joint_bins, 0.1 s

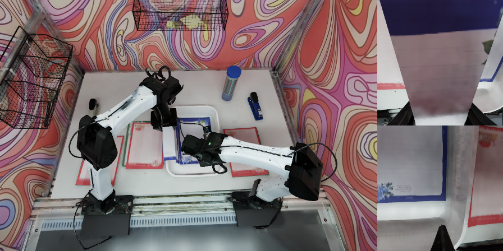R joints 62 83 58 -66 21 57, 159 -127 113, 31 -17 -94, 7 -98 20, 0. L joints -38 112 102 -80 8 -41, 279 56 149, -9 -11 -99, 6 -99 11, 50. Camera -128 -10 900, 49 -3 -87, -3 -100 1

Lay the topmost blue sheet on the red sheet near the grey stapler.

128 128 128 128 128 128 0 141 115 113 127 127 142 126
